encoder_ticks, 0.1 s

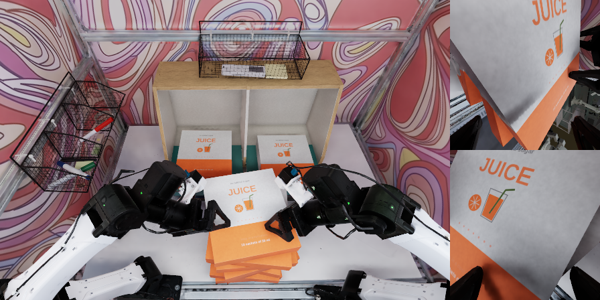R joints 57 63 77 -68 -8 22, 129 -69 279, 21 57 -79, 63 -70 -34, 92. L joints -46 51 72 -72 26 -50, 92 106 295, 9 -72 -69, -12 -69 71, 93. Camera -140 57 870, 63 4 -78, 6 -100 0
2694,2764,2926,1276,1954,2299,92,1530,2626,2871,1232,2346,1476,93

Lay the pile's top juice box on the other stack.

2704,2778,2940,1275,1967,2300,92,1522,2635,2882,1248,2326,1475,92
